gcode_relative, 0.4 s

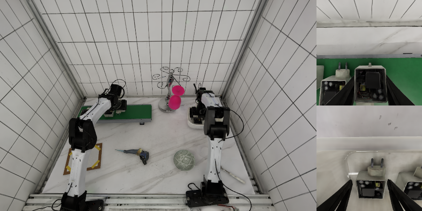R 465 -377 34, 8 0 -100, -17 -98 -1, 76. L 578 150 89, 52 -3 -86, -6 -100 -1, 59. Camera -135 -68 860, 67 -4 -74, -9 -100 -2

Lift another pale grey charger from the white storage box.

T1 G91 G1 X0.5 Y0.4 Z-7.2 A0.0 B1.1 C0.1 S76.5
T2 G91 G1 X-0.3 Y-0.8 Z2.1 A0.1 B-0.2 C-0.4 S72.7
